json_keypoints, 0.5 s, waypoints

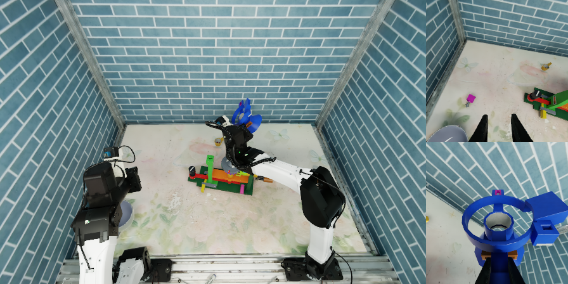R 487 -71 259, 94 -28 -21, 1 -58 82, 18. L 247 324 305, 86 2 -50, 11 -98 15, 27. Camera -126 62 903, 64 -1 -77, -1 -100 1
{"right": {"points": [373.9, -37.9, 283.3, 486.4, -60.0, 243.2, 486.7, -81.9, 274.1]}, "left": {"points": [143.2, 322.4, 365.3, 249.3, 301.4, 308.3, 244.4, 347.5, 301.4]}}

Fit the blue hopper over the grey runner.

{"right": {"points": [303.3, 1.9, 326.4, 423.2, 5.7, 316.5, 423.3, 1.5, 336.0]}, "left": {"points": [276.7, 289.3, 373.4, 370.8, 213.5, 355.5, 384.6, 249.9, 331.8]}}
